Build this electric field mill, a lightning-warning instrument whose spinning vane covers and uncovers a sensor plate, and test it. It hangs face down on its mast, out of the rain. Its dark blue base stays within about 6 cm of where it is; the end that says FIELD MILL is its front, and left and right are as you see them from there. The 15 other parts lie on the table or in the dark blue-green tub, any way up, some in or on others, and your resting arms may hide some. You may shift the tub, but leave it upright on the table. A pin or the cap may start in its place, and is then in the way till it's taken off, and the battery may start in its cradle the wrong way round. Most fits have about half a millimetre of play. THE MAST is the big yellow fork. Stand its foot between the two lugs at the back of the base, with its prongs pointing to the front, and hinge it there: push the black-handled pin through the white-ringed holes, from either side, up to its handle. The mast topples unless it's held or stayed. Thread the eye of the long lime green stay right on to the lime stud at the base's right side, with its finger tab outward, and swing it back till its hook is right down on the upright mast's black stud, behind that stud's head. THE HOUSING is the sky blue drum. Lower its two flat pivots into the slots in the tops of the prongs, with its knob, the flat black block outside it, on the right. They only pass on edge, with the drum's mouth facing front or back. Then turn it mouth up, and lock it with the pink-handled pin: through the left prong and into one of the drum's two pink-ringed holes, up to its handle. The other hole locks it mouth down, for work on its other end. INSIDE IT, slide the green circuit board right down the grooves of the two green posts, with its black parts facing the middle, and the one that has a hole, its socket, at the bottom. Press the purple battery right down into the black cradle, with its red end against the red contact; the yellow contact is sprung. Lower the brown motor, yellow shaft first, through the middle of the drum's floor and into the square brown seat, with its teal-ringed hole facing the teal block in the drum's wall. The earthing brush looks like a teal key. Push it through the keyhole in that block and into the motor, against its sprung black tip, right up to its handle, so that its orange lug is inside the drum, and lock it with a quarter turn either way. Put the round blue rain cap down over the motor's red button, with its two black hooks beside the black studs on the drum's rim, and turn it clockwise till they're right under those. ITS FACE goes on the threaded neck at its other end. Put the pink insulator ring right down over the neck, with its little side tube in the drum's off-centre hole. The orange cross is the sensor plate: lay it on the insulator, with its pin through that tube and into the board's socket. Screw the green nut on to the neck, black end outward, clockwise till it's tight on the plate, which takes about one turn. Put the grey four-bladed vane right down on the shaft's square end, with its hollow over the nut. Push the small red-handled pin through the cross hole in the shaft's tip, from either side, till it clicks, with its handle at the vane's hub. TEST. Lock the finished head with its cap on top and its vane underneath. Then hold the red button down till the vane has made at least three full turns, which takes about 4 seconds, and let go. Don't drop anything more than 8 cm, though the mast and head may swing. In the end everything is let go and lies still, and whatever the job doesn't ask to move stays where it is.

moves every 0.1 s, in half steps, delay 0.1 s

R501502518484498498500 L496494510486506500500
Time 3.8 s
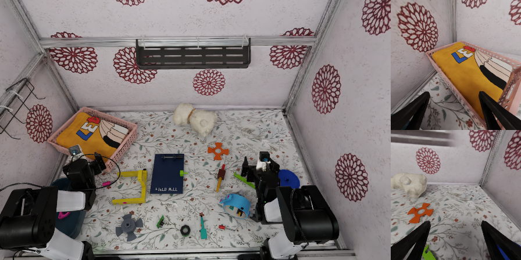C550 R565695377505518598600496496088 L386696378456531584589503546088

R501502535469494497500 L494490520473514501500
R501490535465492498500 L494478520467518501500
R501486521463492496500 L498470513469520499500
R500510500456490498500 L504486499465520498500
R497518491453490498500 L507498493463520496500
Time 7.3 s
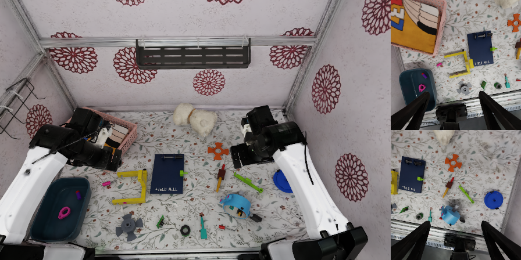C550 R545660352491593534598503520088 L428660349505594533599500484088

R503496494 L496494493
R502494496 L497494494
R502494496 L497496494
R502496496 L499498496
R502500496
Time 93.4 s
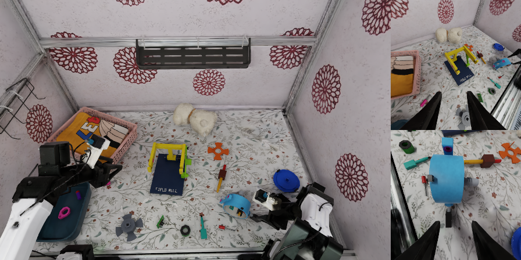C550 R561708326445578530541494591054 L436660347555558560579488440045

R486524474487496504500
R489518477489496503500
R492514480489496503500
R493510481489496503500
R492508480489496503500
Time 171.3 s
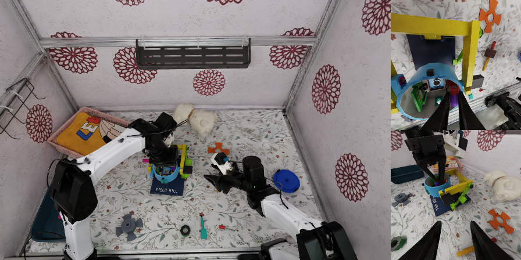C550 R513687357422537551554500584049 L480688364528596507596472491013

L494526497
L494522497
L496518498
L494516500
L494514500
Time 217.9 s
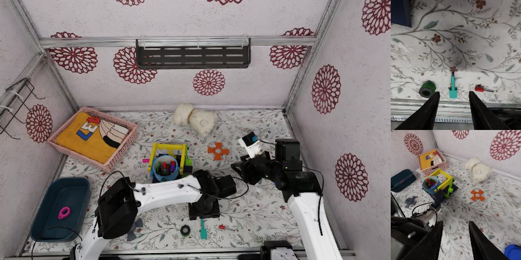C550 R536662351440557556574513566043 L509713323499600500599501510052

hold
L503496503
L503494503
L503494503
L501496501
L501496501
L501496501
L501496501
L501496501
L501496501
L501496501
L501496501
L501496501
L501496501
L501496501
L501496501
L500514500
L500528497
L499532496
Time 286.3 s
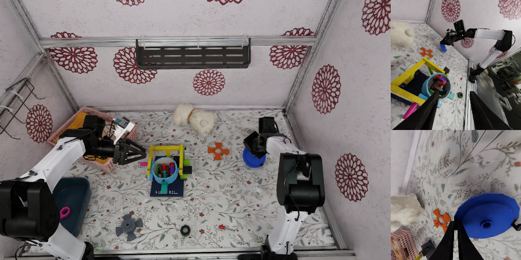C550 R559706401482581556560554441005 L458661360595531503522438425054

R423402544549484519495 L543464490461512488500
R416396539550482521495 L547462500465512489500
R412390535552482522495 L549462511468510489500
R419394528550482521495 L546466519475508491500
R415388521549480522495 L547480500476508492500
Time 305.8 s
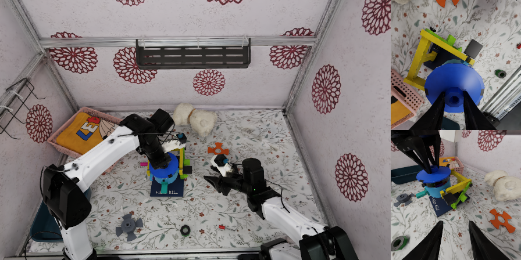C550 R512686355422537551554500584044 L472680360514598514551505414030

L498516507
L498518507
L500522506
L498522507
L497522506
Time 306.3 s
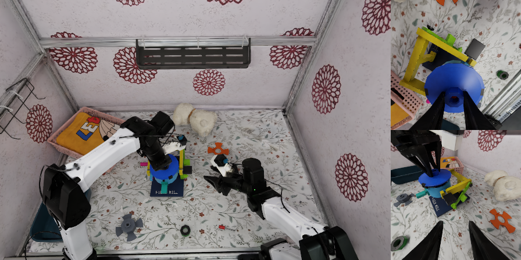C550 R512686355422537551554500584044 L472683360514598514550505414030

L497520503500498500490
L496518501
L497512503
L496512501
L496510501
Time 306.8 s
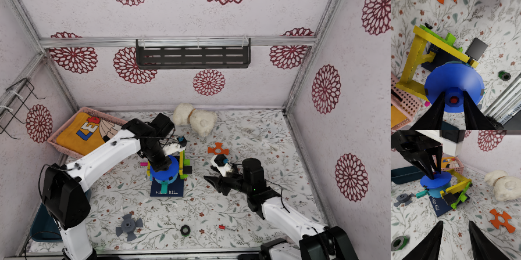C550 R512686355422537551554500584044 L472684360514598515550506414030

L496510501
L496510501
L496508501
L497504503
hold
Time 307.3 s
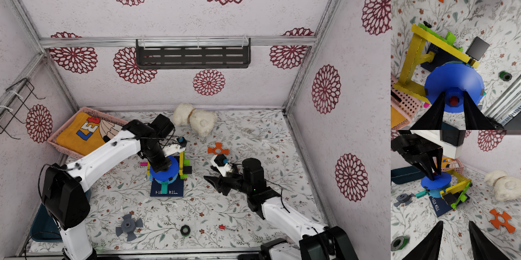C550 R512686355422537551554500584044 L472686360514598515551506414030

hold
L497506500499514501490
L496510496497528506490
L496510496497538506490
L497508497498544507490
L499508496498546507490
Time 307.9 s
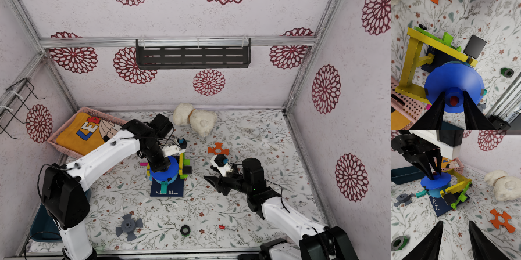C550 R512686355422537551554500584044 L472686360516598513539506408030

L499508496497546508490
L499508499497544508490
L499510499496542507490
L499512499496538507490
L500510497496538507490
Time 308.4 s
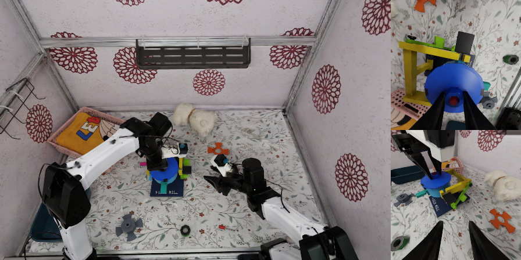C550 R512686355422537551554500584044 L471685360517598511516508402030

L500508497496536507490
L501508499496532507490
L501508499496530504490
L501508499496526504490
L500508500496522504490
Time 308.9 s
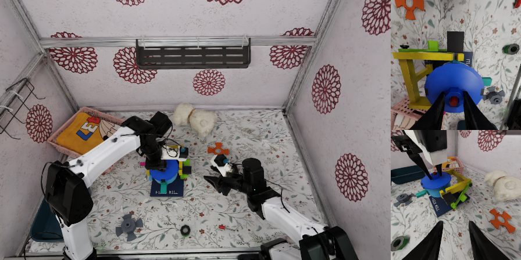C550 R512686355422537551554500584044 L471686359517598508500508400030

L503508500496518504490
L503508500496516504490
L500500500500500500490
hold
hold
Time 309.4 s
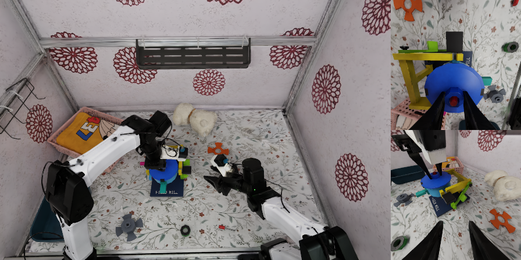C550 R512686355422537551554500584044 L471685360517598507499508400030

hold
hold
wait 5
L499500499499502501514
L499500499500502500509
L500500500500500500506
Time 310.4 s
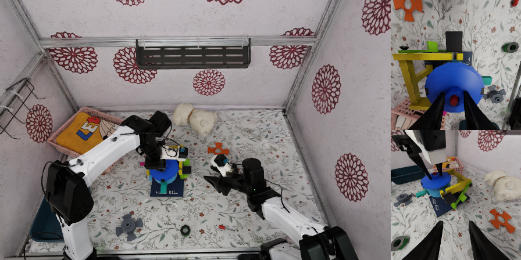C550 R512686355422537551554500584044 L471685360517598507498508400040

hold
hold
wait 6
R494498506511494497492 L494478497
R488496511523488495492 L490456493499500501500
R486492517534482492495 L472442505497502491514
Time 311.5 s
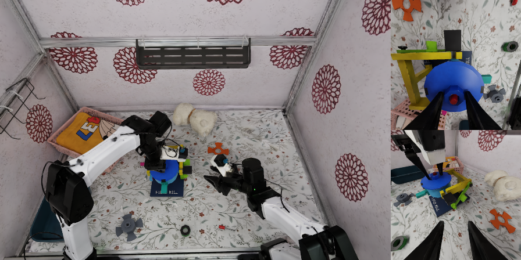C550 R512687355422537550553498585036 L470684359516598507498507400039

R481484518544476491500 L453438517496506482514
R481478518548476493500 L432474521492508474508
R483476517548478493500 L427500520492512469500
R484476512547480494500 L439518514494516465500
R486478511547480494500 L447524514498514463500
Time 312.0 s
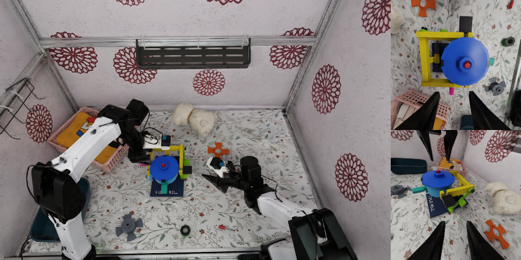C550 R509687358418532547542478588036 L455679365528596505503504400052

R486480511544482494500 L452522519504512463500
R487484510544482494500 L449518522509508463500
R490484507534486495500 L471506514511510471500
R490484507540484495500 L489516505508510476500
R489484508545482492500 L503528497505510479500
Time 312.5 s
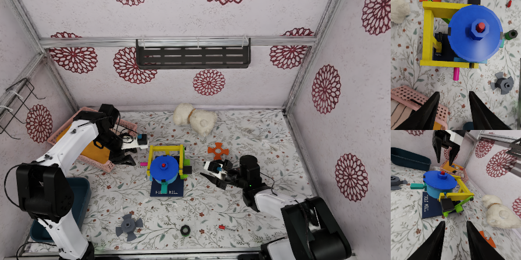C550 R507686360414525545532459585036 L441684369542590507506505400052

R487490507551480493500 L510526490500508483500
R487494507553480491500 L510514496502506487500
R487492504555480491500 L511496503504506490500
R489494503557480490500 L513494502504506490500
R490492501558480491500 L511496497503506492500
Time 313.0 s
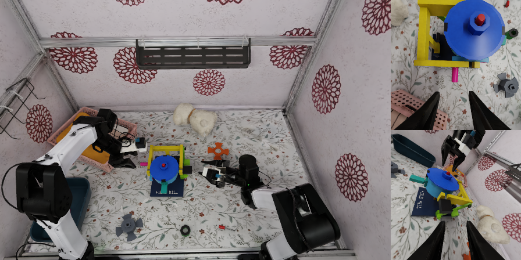C550 R505687361410519540520436574036 L442688368546589506504504400052

R492494500558480491500 L511496497502506493500
R492496497558480491500 L507498496500504494500
R492498497557482493500 L506498497
R492500494557482493500
R493500493555484491500
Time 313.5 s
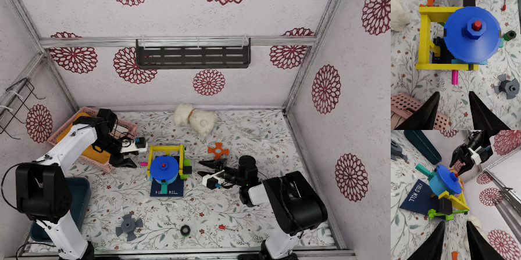C550 R503689361407513534508416554036 L443687367549587506502505400052

R496500490557484493500
R496502490557484493500
R497508489554486493500
R497510486551486493500
R500510489545490492500
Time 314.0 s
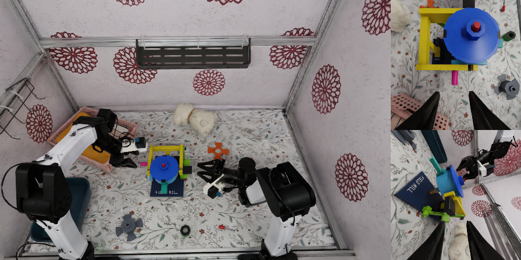C550 R503691360404507529500404527036 L443687367549587506502505400052

R502516493540492492500
R503512494528496495500
R494510494520496498500
R490506493513496499500
R485508493510496499500
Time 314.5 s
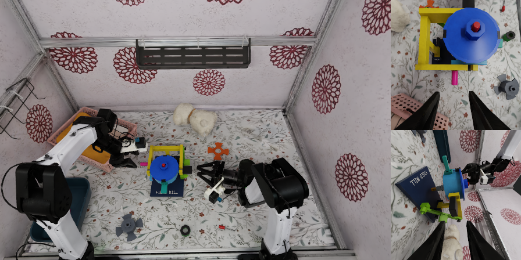C550 R502693360404505526497401510036 L443687367549587505502505400052

R485510493507496499500
R480512491504496499500
R486512491
R490510493
R496508493
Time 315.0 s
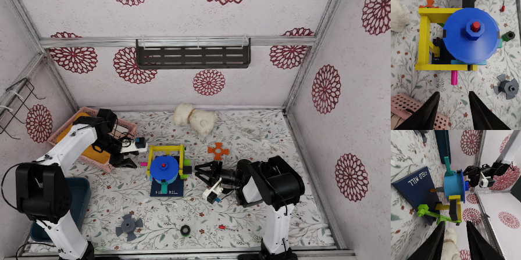C550 R500693360403504524497400506036 L443687367549587505502505400052

R497510494
R497510494
R497510494
R497510494
R497508494
R502506496
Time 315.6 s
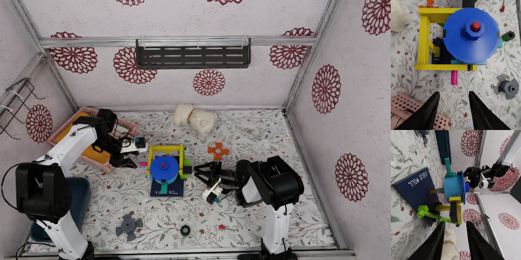C550 R500693359403504523497400506036 L443687367549587505502505400052

R503506497
R501504499
hold
hold
hold
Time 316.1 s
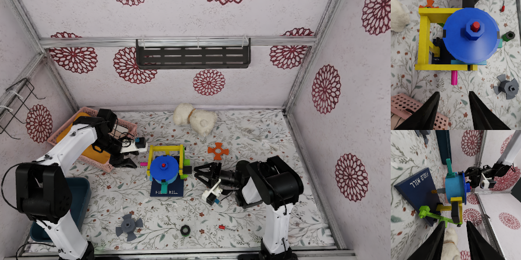C550 R500694359403505524497400506036 L443687367549587505502505400052

hold
R482500504504496499491 L508516500487500498500
R466500508507494499491 L517526500476500498500
R463500511507494499495 L518530502475500497500
R467498515506494500500 L523530500477500497500
R477498516506498500500 L524524493482498495500
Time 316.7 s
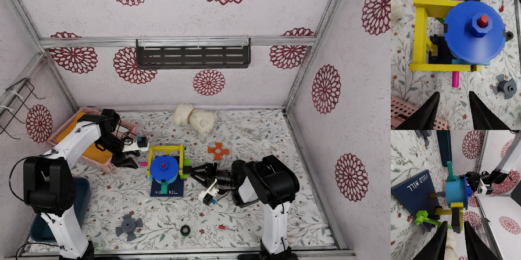C550 R495694359402504521496400503028 L443692368548587497502496400052

R478498515 L526518498486498494500
R483498511503498500500 L523512500489498494500
R484496512 L521512502492498494500
R486498514503498500500 L521512499493498496500
R484498512 L521512499494498494500
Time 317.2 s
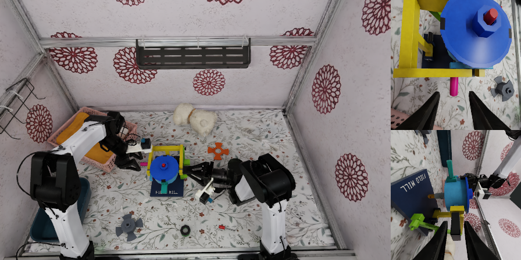C550 R492694360402504519496400501028 L446694368548587493502491400052

R487500510 L521516499494498494500
R491498508 L520520500494498494500
R496498507 L518520499494498494500
R497498508 L517518498494500494500
R497498508 L514514497494500494500
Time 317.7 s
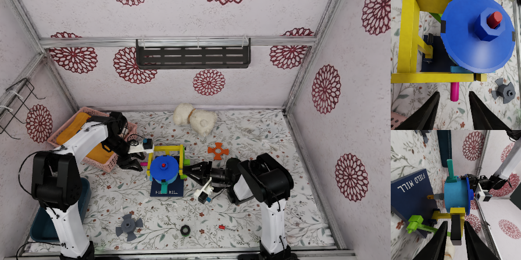C550 R491695360402504519496400501028 L447695368548587493502491400052

R497498508 L513512496494500494500
R497498506 L513512496494500494500
R498500504 L511512497494500494500
L510512496494500497500
L506508497
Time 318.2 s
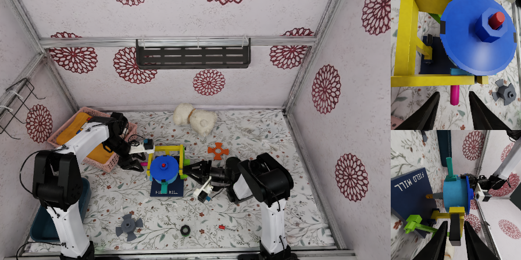C550 R490694361402504519496400500028 L448697368550586492502489401052

L504502499
hold
hold
hold
L500498500500498500460
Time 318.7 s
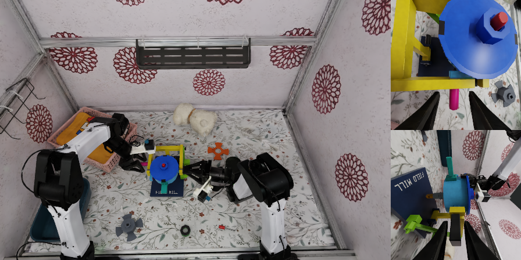C550 R490695361402504519496400501028 L449697368550586491502488401052

L503498500501498499460
L503498500501498499473
L500498500501500499492
L500496500501500499492
L497494500501500499493
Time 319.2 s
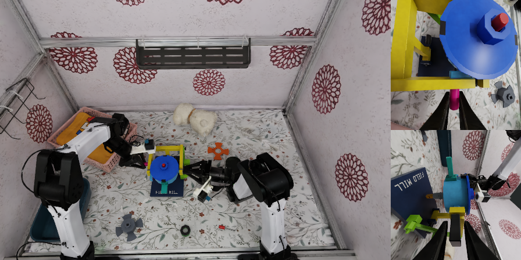C550 R490695361402504519496400501028 L449697368551586491503488401014

L497494500
L497494500
L497494500
L497494500
L497494500
L499494499
L499494499
L501494499
L501494499
L500494497
L500494497
L501494499
L501496499
L500494497
L500496497
L500496497
L500496497
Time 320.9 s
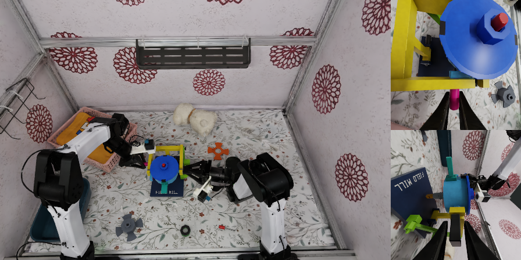C550 R490695361402504519496400501028 L449697368551586491503488401014

L501496499
L501496499
L501496499
L501496499
L500496497
L500496500
L500496497
L501496499
L494496500500500500508
L489498500
L484498498
L480498500
L476498498
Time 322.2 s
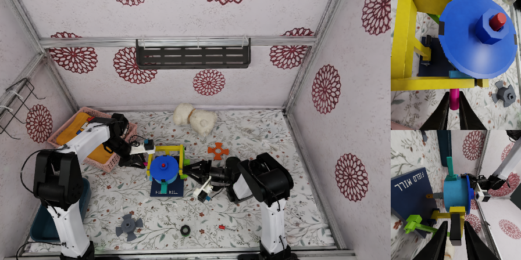C550 R490695361402504519496400501028 L448697368551585491502489401015

L475500499
L475502499
L476502498
L482504498
L489504500
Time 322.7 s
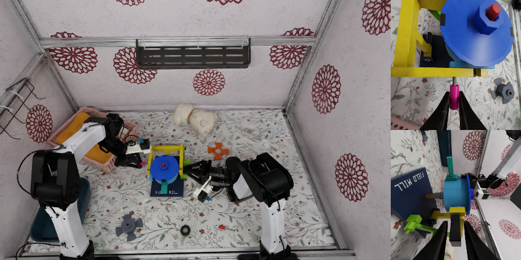C550 R490695361402504519496400501028 L445696367552585492502489401015

L492506500
L492506500
L492506500
L493506498
L494506500
L494506500
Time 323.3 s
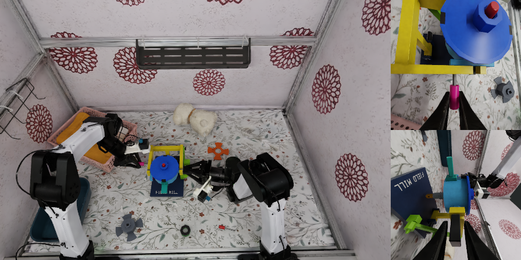C550 R490694361402504519496400500028 L444696367552585492502489401015

L494506500
L497506500
L497506500
L497506500
L497506500
L497506500
L499506501
L499506501
L499506501
L499506501
L499504501
L499504501
L499504501
L499504501
L499504501
L499504501
L499504501
R500500500500500500477 L499504501
R500500500500500500477 L499504501
R500498500501500501490 L499504501
R500500500501500504492
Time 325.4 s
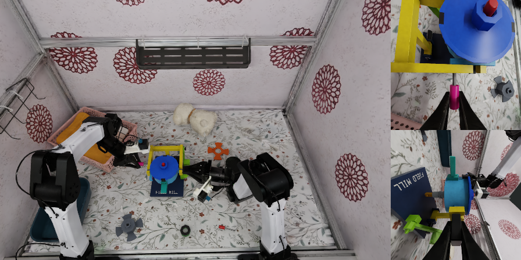C550 R490694361402504519496400500014 L444696367551585492502489401015

R500500500500500506492
R500498500500500506492
hold
hold
hold
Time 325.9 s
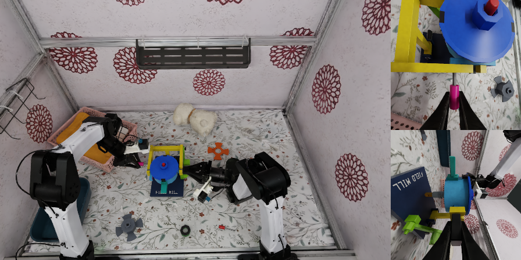C550 R490695361402502519498400499014 L444696367551585492503489401014

hold
hold
hold
hold
hold
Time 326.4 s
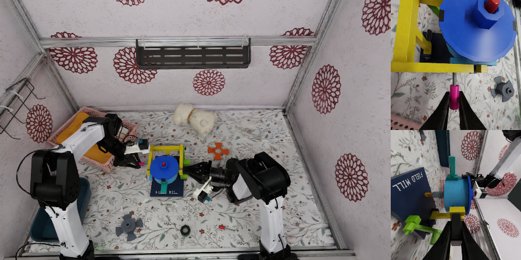C550 R490695361402501519499400500014 L444696367551585491503488401014

R500500500490502501490
R500500500479502501490
R499502499463500499490
R499504499452500499490
R500506497449500496490
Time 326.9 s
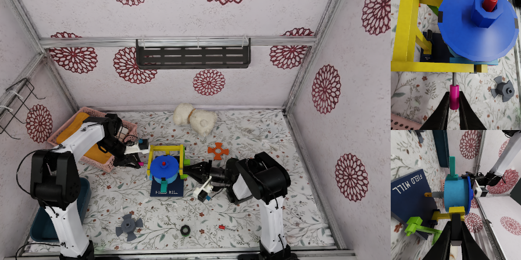C550 R491695362402502519500401510014 L444696368551585491503489401014

R499506496452500496490
R499506496456500498490
R499508496459500498490
R500508497459500498490
R500508497458500496490
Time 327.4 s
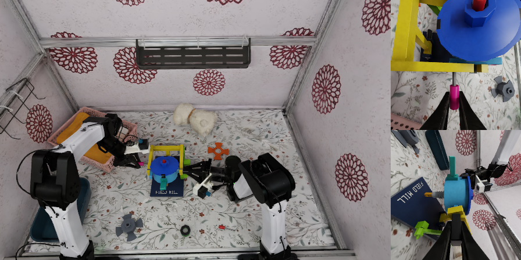C550 R491695362402506518500405531014 L444697368551586492503489401014

R502508496458500496490
R502510496458500496490
R502510496458500496490
R502510496458502496490
R502510496458502496490
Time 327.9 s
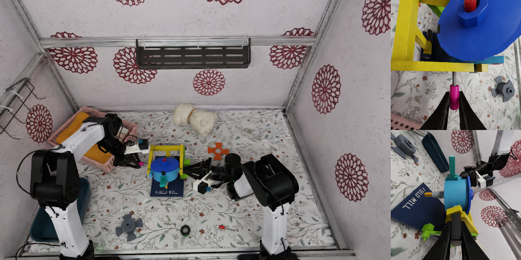C550 R491695362402510517500412548014 L444697368551586491503489401014

R502512496456500495490
R503510494451500495490
R502510493442500495490
R502510493438502496490
R502510493435502496490
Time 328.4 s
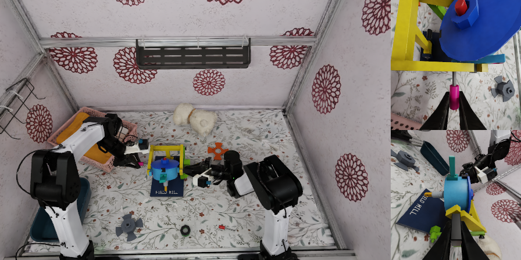C550 R491695362402514514499426568014 L444697368551586491503489401014

R503508492435502496490
R503508492434500494490
R503508492434500494490
R502508490434500494490
R502506490435500496490
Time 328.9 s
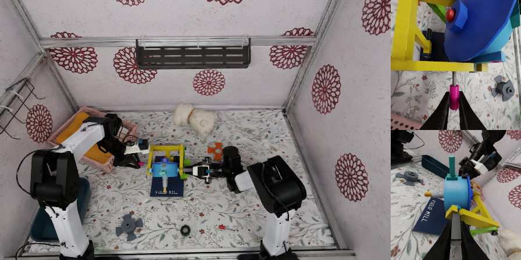C550 R491695362402518508499453589014 L443697367550586491503488401014

R502506490436502494490
R502504490436502494490
R503504489436502494490
R504502490438502496490
R503502492438502496490
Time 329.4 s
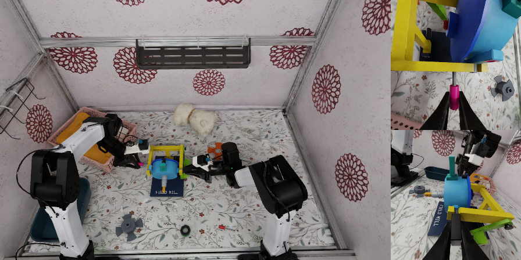C550 R490695362402520502499486599014 L443697367550586491503488401014

R503500492438500496490
R502500490438500496490
R503500489439498497490
R504500490439498497490
R503500492441498499490 L503498497
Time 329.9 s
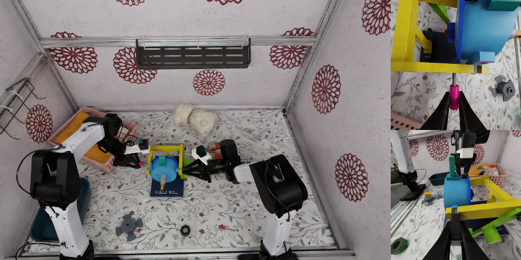C550 R490695361402521496500521598014 L443697368550586492503489401014

R503500492441498499490 L503498497
R503498492441498499490
R503496492442498500490
R503496492442498500490
R503494494442498500490
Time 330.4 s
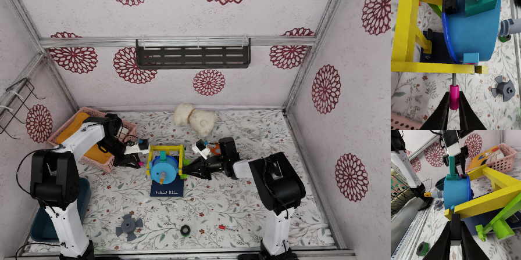C550 R490695361402519490501552585014 L443697368551586492503489401014

R503494494442498500490
R503494494442498500490
R503492497443498502490
R503490497443498502490
R501490499446498502490
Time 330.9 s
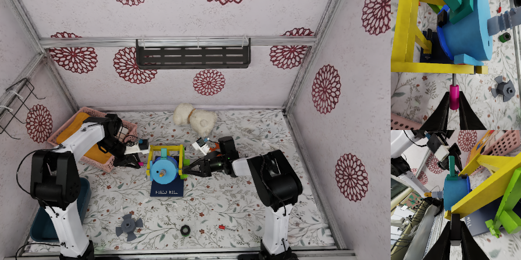C550 R490695361402515484502578562014 L444697368551586492503489401014

R501488501446498502490
R501486501449498502490
R501486504450498503490
R501484504455498502490
R501484504459498503490
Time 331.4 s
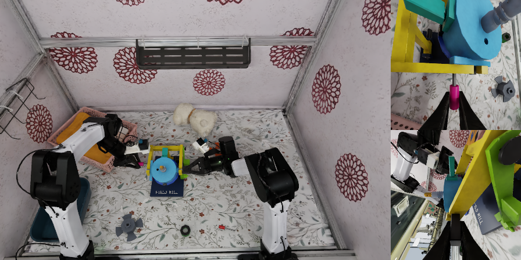C550 R490695361402508480502595530014 L444697368551586492503489401014

R500486503466500502490
R500486503469500502490
R500492500476502501490
R500498497480502500490
R501498499489502500490
